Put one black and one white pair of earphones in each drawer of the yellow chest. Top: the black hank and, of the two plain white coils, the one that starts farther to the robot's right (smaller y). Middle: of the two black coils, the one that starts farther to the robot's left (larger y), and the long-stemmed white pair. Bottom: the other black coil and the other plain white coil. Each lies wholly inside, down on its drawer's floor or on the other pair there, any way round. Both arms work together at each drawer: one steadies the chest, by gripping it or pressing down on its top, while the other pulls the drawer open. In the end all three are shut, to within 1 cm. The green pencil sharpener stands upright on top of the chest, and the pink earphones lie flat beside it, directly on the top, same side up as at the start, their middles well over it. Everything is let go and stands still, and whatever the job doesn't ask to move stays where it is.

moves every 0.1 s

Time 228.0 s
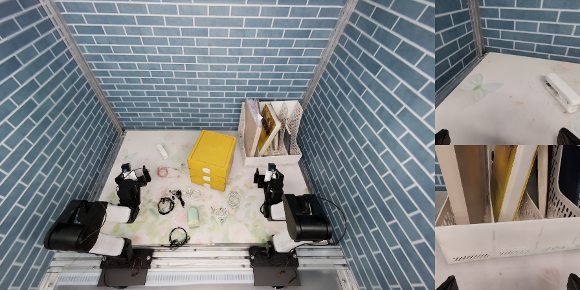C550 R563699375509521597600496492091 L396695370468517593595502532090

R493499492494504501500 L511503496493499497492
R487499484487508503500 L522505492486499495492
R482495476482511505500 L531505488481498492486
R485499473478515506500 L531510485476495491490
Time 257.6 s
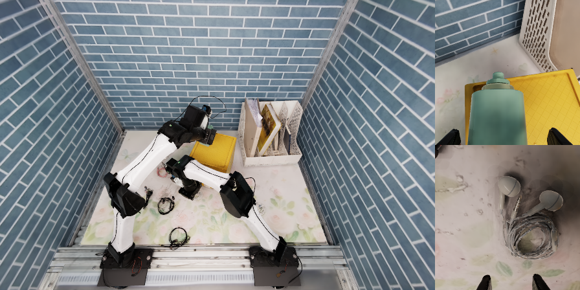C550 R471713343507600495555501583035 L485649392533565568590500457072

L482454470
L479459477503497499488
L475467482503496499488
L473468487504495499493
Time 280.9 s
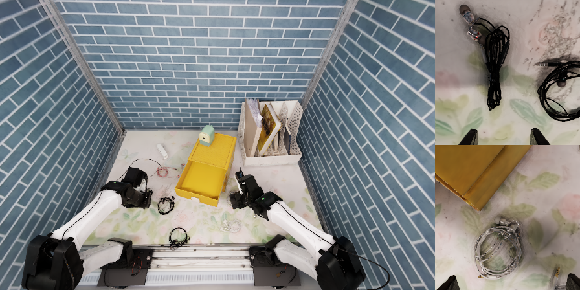C550 R526704341479583552594501535089 L414709332499598520600502497043

R491510502507501504500 L494508514494502498500
R491504505508501505500 L497506511495502498500
R491503506507501504500 L498506508495501498500
R493504505506501503500 L499506506495501498500
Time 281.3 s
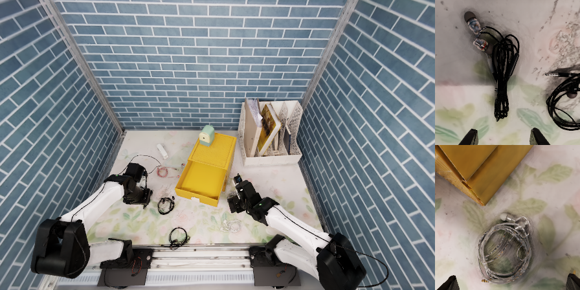C550 R524709339478581554593502536089 L412710335499599515600502497043

R494503505505500503500 L499506504495501498500
R495503504505500503500 L499505503495500498500
R495502504504500502500 L499506502495500498500
R495503503504500502500 L499505501495500498500
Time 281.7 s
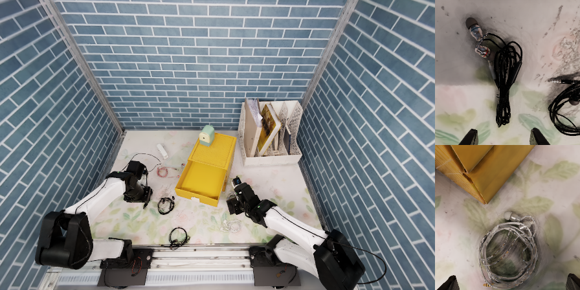C550 R523712339477581554593502536089 L412711337498599512600502498043

R495503503504500502500 L499506500495500498500
R497501503504500502500 L499505500496500498500
R497498505504501502500 L500504499496501498500
R497495506504501502500 L500504499497501498500
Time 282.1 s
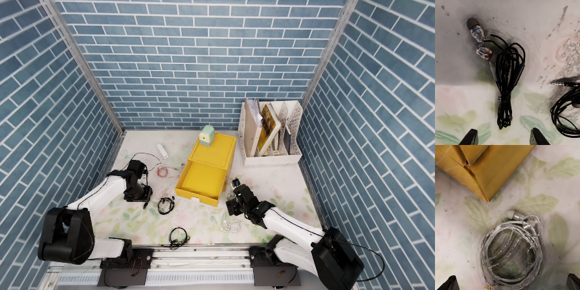C550 R522714339476580555593502537089 L411711337498599510600502499043

R498495505503501502500 L501503498497501498500
R499495504503500502500 L500504498497501498500
R499495504503500501500 L500504498497501498500
R499496503 L501503498
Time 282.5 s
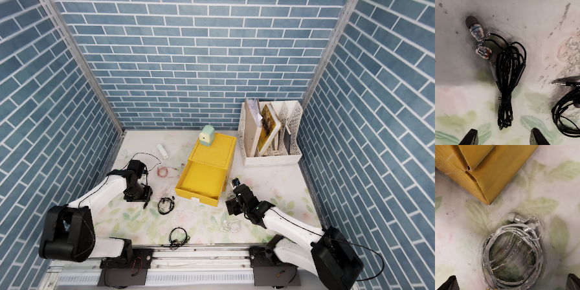C550 R522713339476580556593503536089 L411712337499600508600501498043

R500496503 L501501499
R500497502
R500498501
hold
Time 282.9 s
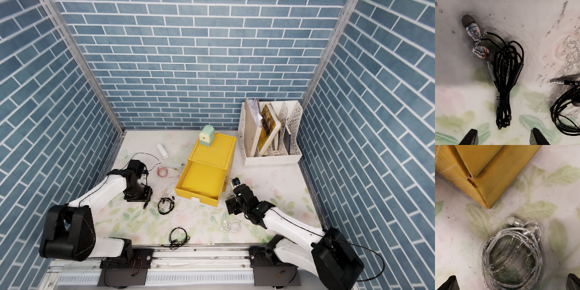C550 R522712340476578557593503536089 L411712337500600508600500497043

hold
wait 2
R499509504 L500510503
R498519509500501500500 L499519506500499500500
R497525511498501499500 L499525507500498500500
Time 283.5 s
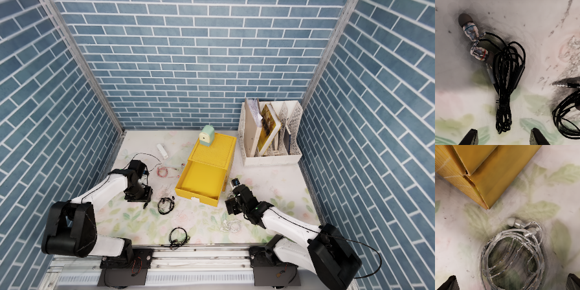C550 R522714340476578557593502536089 L411714337500600506600500498043

R496525512 L499527507499498501500
R495517511 L500523505
R495514509 L500521504
R496512504 L500518501
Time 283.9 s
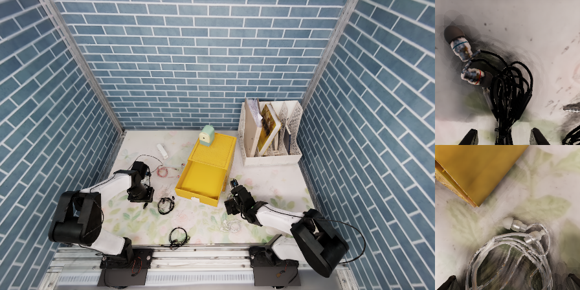C550 R522723343478580556594501535089 L411721339500600505600500498043

R497511502 L499516498
R497509500 L499514498
R499510498 L499512497
R500511495 L499511497
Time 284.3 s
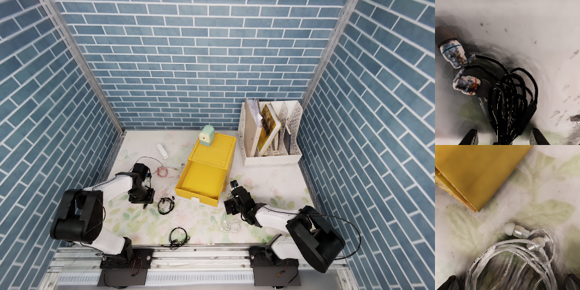C550 R521724344476577559594503535089 L411724339500600505600500498043

R502513493497500499500 L499511496
R503513493496500498460 L499511494500499501460
R504513493495500498460 L499512494500499500460
R504514491494500497460 L500512493499499500479
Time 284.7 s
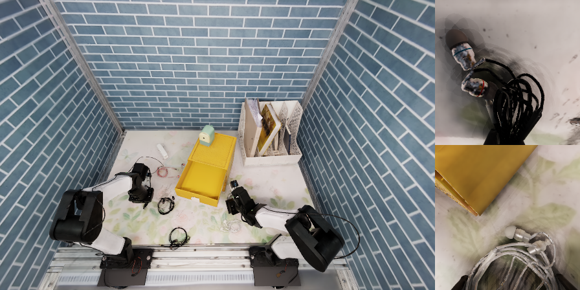C550 R520724344475576560594503535070 L411724340500600507600501499010

R505514491494500497460 L500511492498499500491
R505514491494500497460 L500511491498500500491
R505514491494500497460 L500511491498500500491
R505503491494500497490 L500501491
R505493491494500497490 L500491491
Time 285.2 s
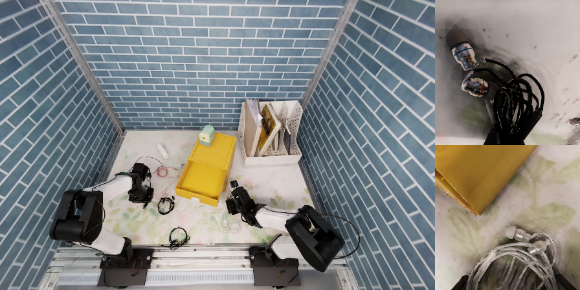C550 R521724344475577559594503535069 L411724340500600507600501499010

R505479491494500497490 L500476492
R502465494495500498490 L500462494
R500473497496500498490 L500467497
R502489495495500498490 L500481495
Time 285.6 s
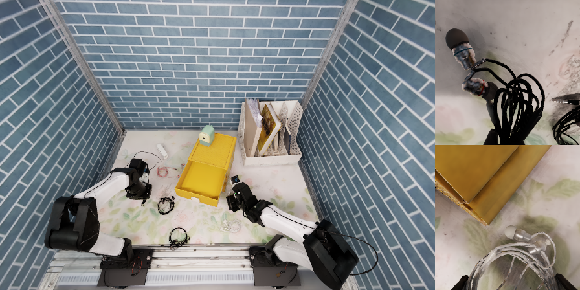C550 R520713344475575561594503535069 L411715341500600508600500499010

R505506491493500496490 L499496490
R504507492494500497490 L499500491
R501503496496500498490 L500499495
R500502498 L500499497
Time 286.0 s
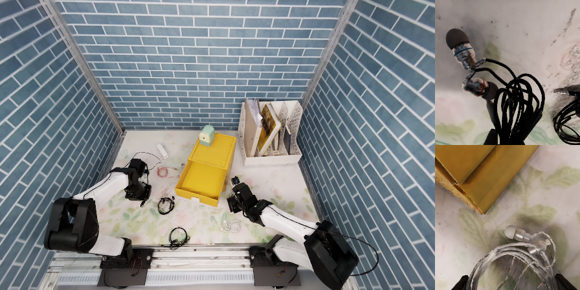C550 R522715342477579557594502535069 L411714339500600505600501499010

L500499498
R498499501
R497498501
R498498501
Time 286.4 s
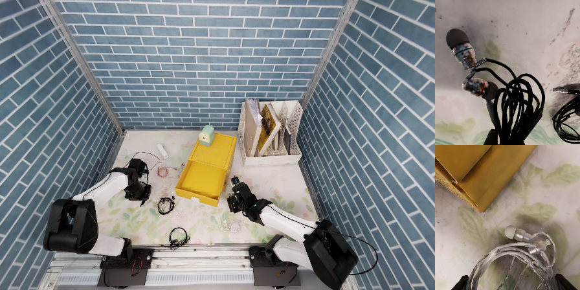C550 R522715342478580556594501535069 L411714338500600506600500499010

R498499500
L500501498
L500502498
hold
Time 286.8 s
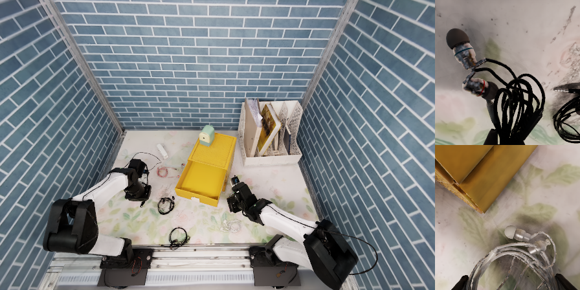C550 R522715342478580556594502535069 L411714338500600506600500499010

hold
hold
hold
L508481503503507500491
L515462506506514500491
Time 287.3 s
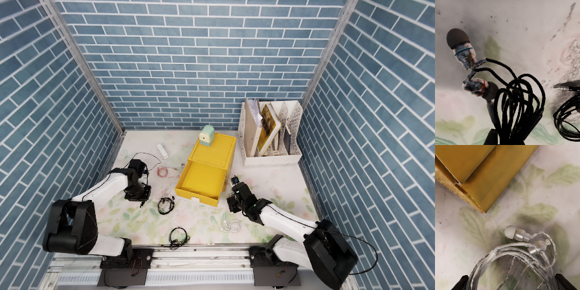C550 R522715342478580556594502535069 L411712338500600506600501497010

L522445509508520500491
L526437511509524500491
L527441506507525500491
L527446501505525500491
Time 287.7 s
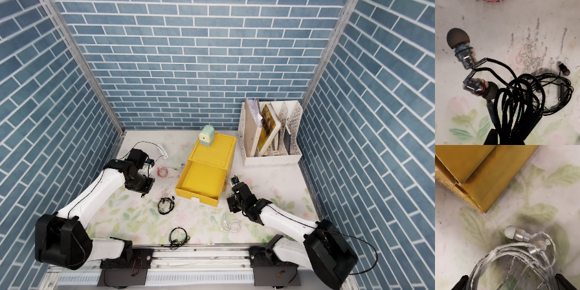C550 R522715342478580556594502535069 L419693342503598518597502474010

L529449499504526500491
L530449499505526499491
L533451499505526499491
L535454499505526499491
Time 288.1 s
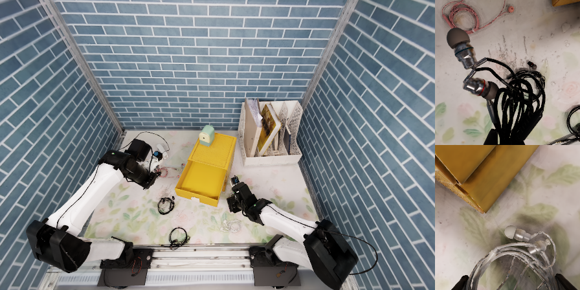C550 R522715342478580556594502535069 L428677343509597524587504450010

L538459500504527499491
L540465501503527499491
L544471501502527499491
L547474500502527499491
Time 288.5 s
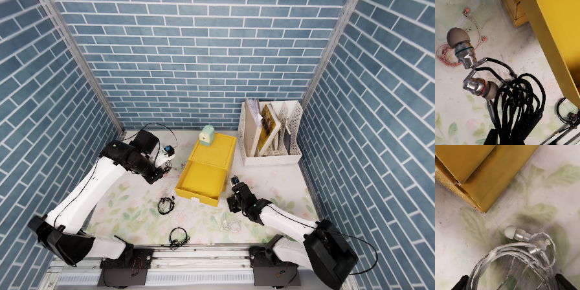C550 R522715342478580556594502535069 L440664344518595526570506429010

L548479501502526500491
L547484501503525500491
L535491502502519500491
L536494502502519500491
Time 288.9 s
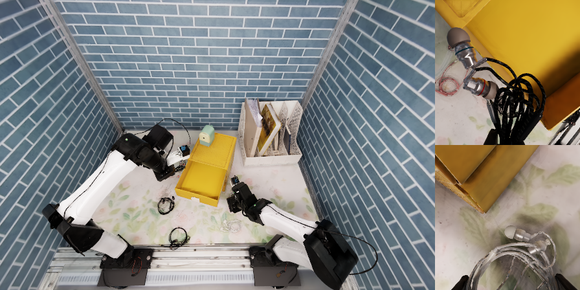C550 R522715342478580556594502535069 L452659344523594524553508415010

L540495504502521500491
L536496504502517500491
L538499504502519500491
L539501504502521501491
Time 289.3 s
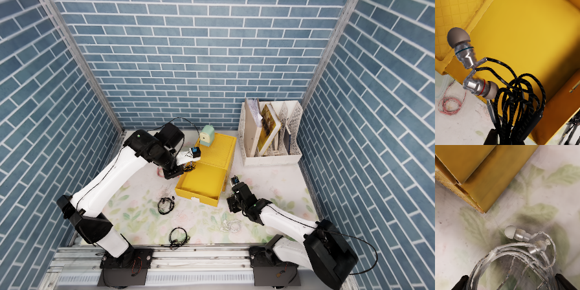C550 R522715342478580556594502535069 L461659345526594521538510408010

L543502505503525501491
L543506505503527501491
L534508504502527502491
L528508503503527502491
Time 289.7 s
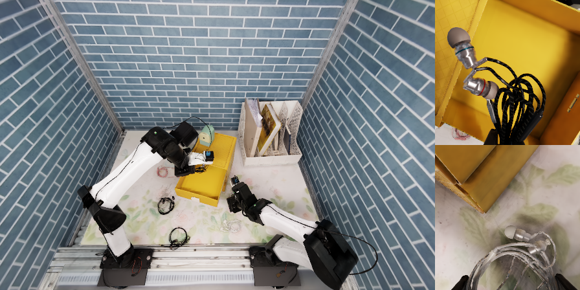C550 R522715342478580556594502535069 L472660347528595516514513402010

L521510501503524501491
L516513499502521501491
L513524500501515500491
L512533501501509499491
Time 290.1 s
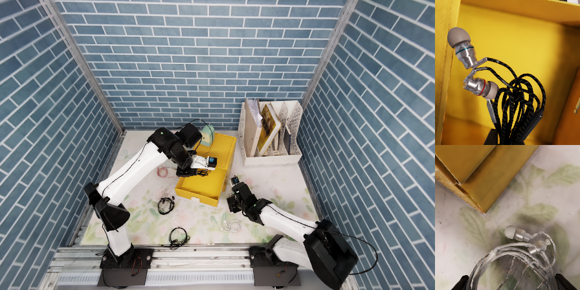C550 R522715342478580556594502535069 L475663347528595512494514401010

L511527502501505498491
L513515504504504494491
L515505506506503492491
L513507504505502493491
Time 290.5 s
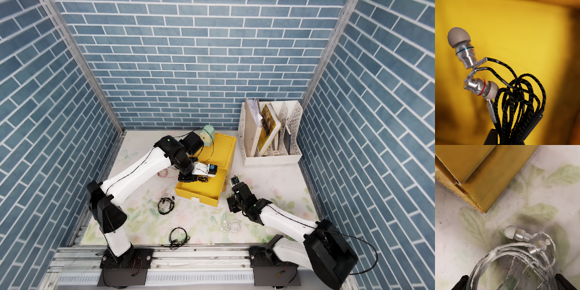C550 R522715342478580556594502535069 L474674347525596509491512401010

L512508504504502494491
L512506504503502495491
L512503503503502495491
L511501503503501495491
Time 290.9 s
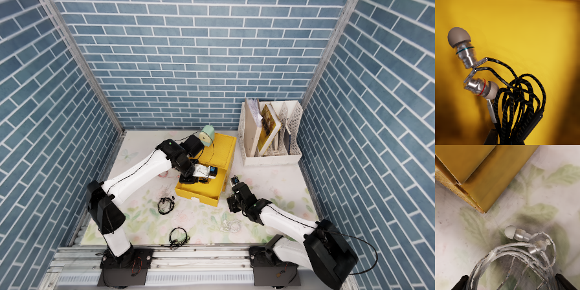C550 R522715342478580556594502535069 L475679348526596510490513401010

L510503502503501495491
L510503501502501495491
L510502501502501495491
L510498502502501496491
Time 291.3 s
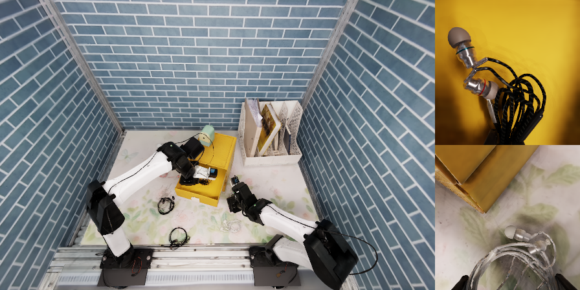C550 R522715342478580556594502535069 L475682348527596510490513401010

L510496501502501496491
L509494501502501496491
L509494501502501496491
L509495501502501496491
L509495500502501496491
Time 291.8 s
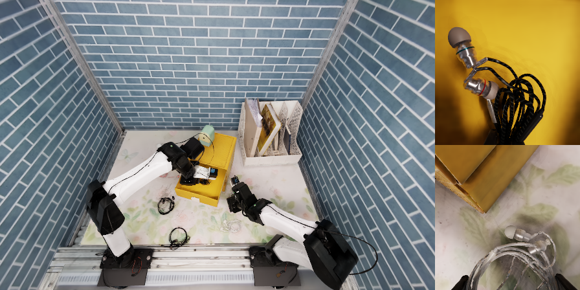C550 R522715342478580556594502535069 L476682348528596511490514401010

L508495500502501497491
L506496499501501497491
L503498500
hold
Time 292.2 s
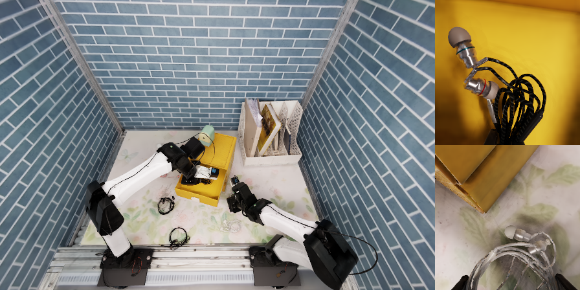C550 R522715342478580556594502535069 L478681348530595512490515402010

hold
hold
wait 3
L499500500500500501517
L499500500500500501517
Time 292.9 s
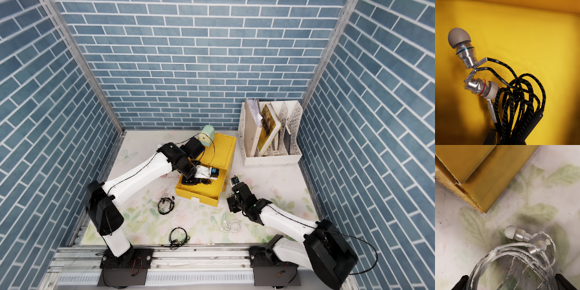C550 R522715342478580556594502535069 L478681348531594512490515402018

L499500500500500501514
hold
hold
hold
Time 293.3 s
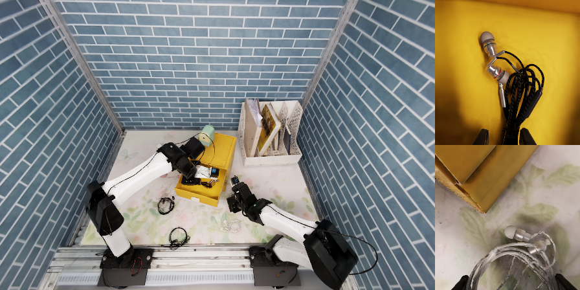C550 R522715342478580556594502535069 L478681348531594512490515402025

L499489500
L499478500
L499464501
L498461500
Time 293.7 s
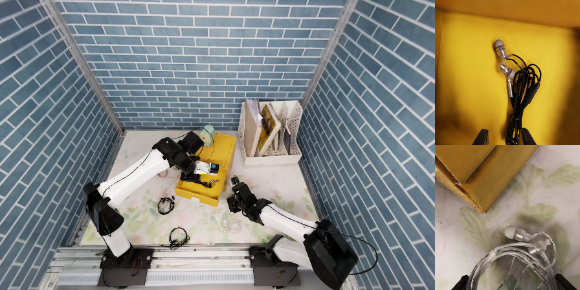C550 R522715342478580556594502535069 L479670349534593515490519402025

L496472498497500503500
L495483495495496502500
L495489493493492501500
L497493490492486496509
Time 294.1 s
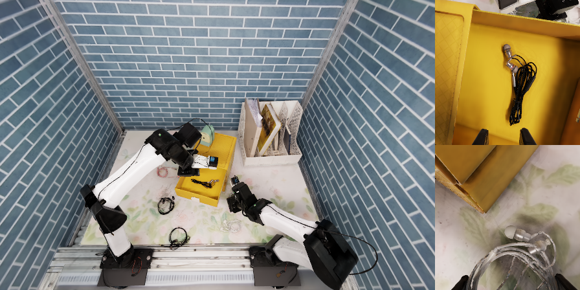C550 R522715342478580556594502535069 L478660348535592516494519402027

L499495488493482491509
L499497482494479488510
L500492480497477485506
R504486498500501501490 L505488483501478483508
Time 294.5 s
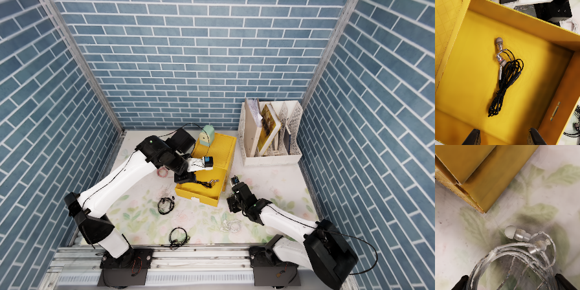C550 R522714342478580556594502535069 L474660340539591517514513402040

R507471497500503502490 L508490486502480484506
R511458495500504502490 L508494490502481485500
R512456493499505502490 L507497493502482487506
R516463489496506500490 L505497494503482488506
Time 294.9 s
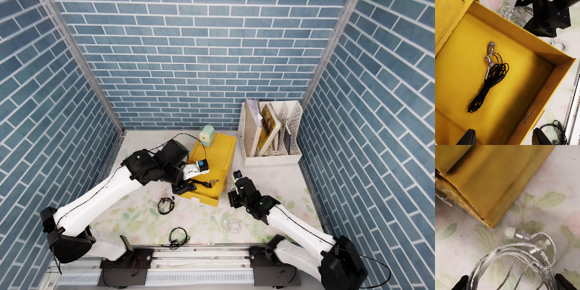C550 R521699343474575561594505534069 L475659333546585524531510405048

R518469486493507498490 L504496494504482488500
R516481487493506497490 L504495499504485490500
R514478488493507498490 L504496500505485490506
R513475489494509498490 L504498499505484490506
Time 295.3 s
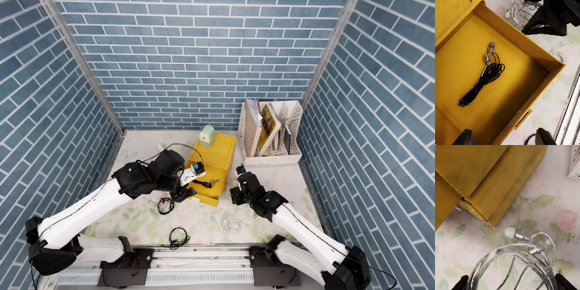C550 R523688341476577560595507530069 L474659328550581532544508410054

R512465491495510499490 L502501494505483489500
R511474493496508498490 L502498498505486491500
R506477493495509498490 L502496501506484490500
R502479493493510497490 L503498501507483489500
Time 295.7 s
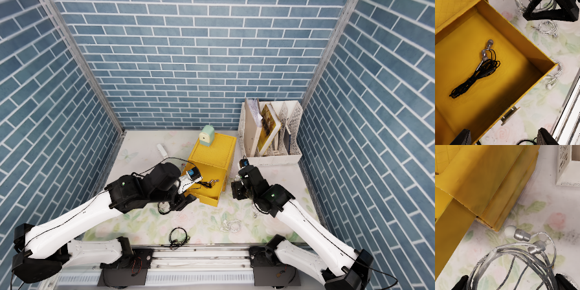C550 R522676341477576561597510524069 L474660323552576539553507416055

R497471495494511498490 L501502496507482489500
R501478496496511498490 L501499500506485491500
R496484497495512498490 L501497502507484490500
R490488498494513497490 L501499502507482489500
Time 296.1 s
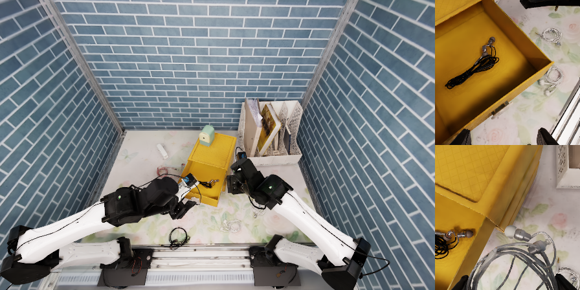C550 R517666341480577560598512517069 L473662318552571547562506422055

R480483501494514498490 L499504497508481489500
R489487501496513498490 L499499502507484491500
R489493502496513498490 L499498504508482490500
R485497502496514498490 L499500502508481490500
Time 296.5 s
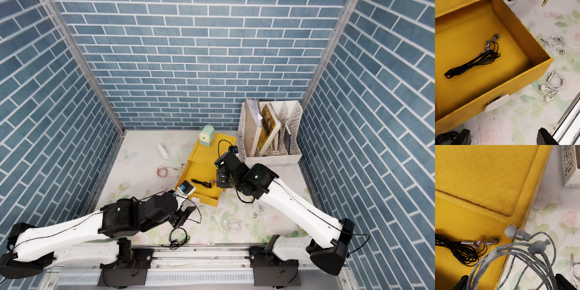C550 R509660342482579559598515510069 L472664315551566555570505429055

R474497504495513498490 L498505496509481490500
R482500503496511498490 L497501501507483491500
R484503503497512497490 L496500503508481490500
R482503502497513497490 L496501502509480489500
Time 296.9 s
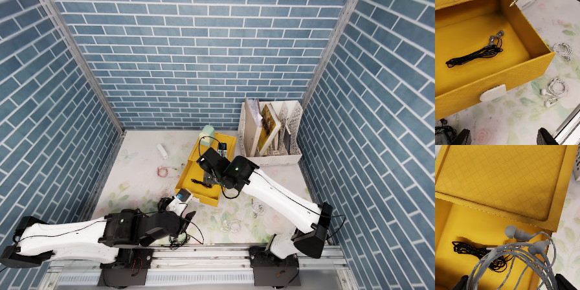C550 R496659344486581557599517500069 L472667311548560564578504438055

R472503504497513498490 L495506497510480490500
R481506504497511497490 L495504501509483492500
R484510503496512496490 L494506501510481492500
R482510503496513497490 L492509498511479492500
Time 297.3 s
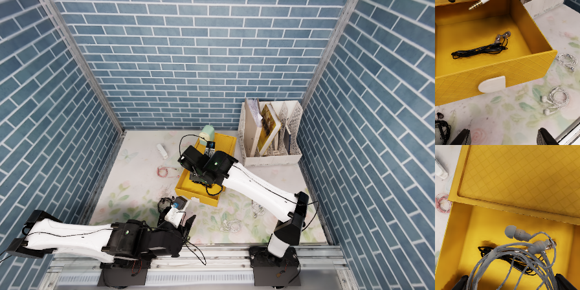C550 R484659345488583555598520492069 L472670307544553573585501448055

R476510504496513497490 L492513494511480493500
R486520502496511496490 L489517493513477494500
R499527500496511495490 L486517493515475493500
R510535499498508495490 L487509497514481494500
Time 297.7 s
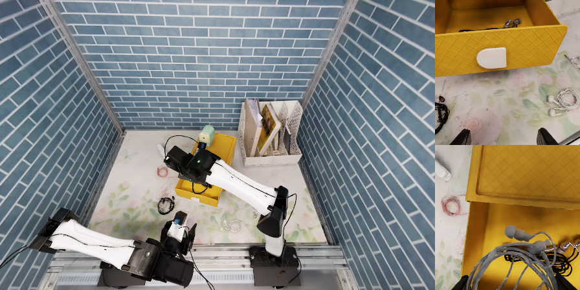C550 R476664346491585552596521483069 L472679301531547583593503463055

R510542500499506495490 L489495504511487493500
R509540501500504496490 L491485509509492492500
R505525503502503500490 L495485508508495495500
R504507503504502502490 L497487506507497497500
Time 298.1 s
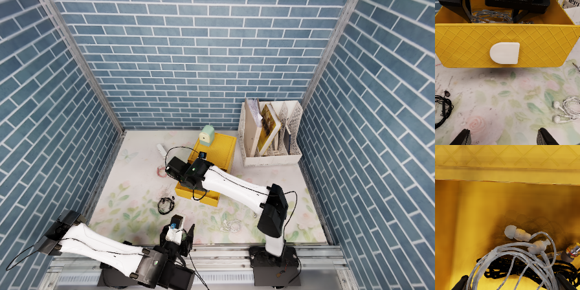C550 R477677345497587549597514480069 L470680301527543586596499470055

R505497503504502502490 L498489505507498499500
R507493502503502501514 L502491513506499500500
R509494501502502499513 L506495521505500501500
R511485500502502498511 L509497528503500501500
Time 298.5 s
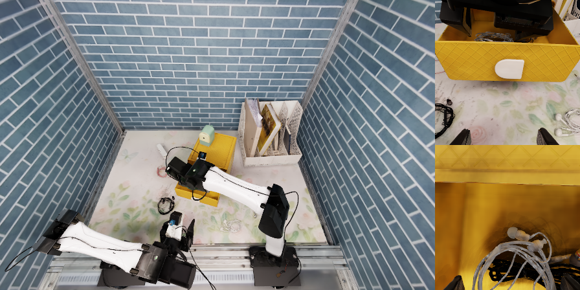C550 R476678346494586551596518480080 L470677306525539589597498474055

R511474500502502498500 L511500531503502501500
R511460500502502498500 L514501526502503501500
R512453500502501497500 L516502521501505502500
R514466499500501494500 L517502513500505502500
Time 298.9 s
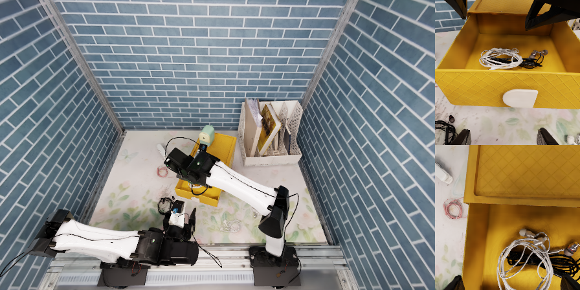C550 R475662347488583554595526481080 L471676315523536591597500476055

R524485509499497489467 L514504506499505501500
R532501520498494485467 L510505501498505501500
R537504529499491484483 L507507499498504501500
R529503523499493487500 L505507500497503500500
